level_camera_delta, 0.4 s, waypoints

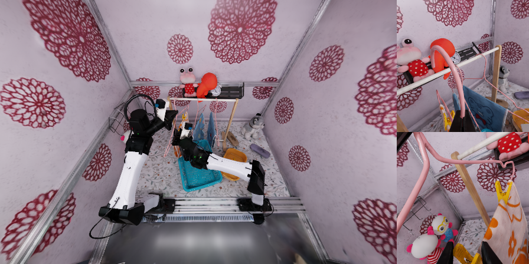R -119 516 435, -41 1 91, 81 46 36, 30. L -116 399 456, 67 2 75, 74 11 -66, 3. Camera 891, 0 77 63, 100 0 0

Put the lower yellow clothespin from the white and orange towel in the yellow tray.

R500505505499500498487 L500501500500500500497
